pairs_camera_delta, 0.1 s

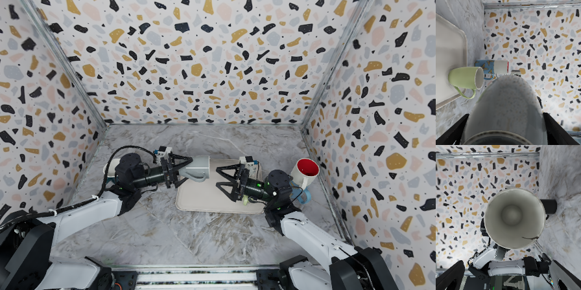R 6 109 633, -94 -26 20, -1 65 76, 93. L -100 78 669, 93 -21 29, 7 -68 -73, 76. Camera 792, 2 -64 -77

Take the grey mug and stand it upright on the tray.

R: grip=+1 | L: position x=+0 y=-4 z=-4 rotation rx=+1.6 ry=+0.2 rz=-0.7 grip=-41
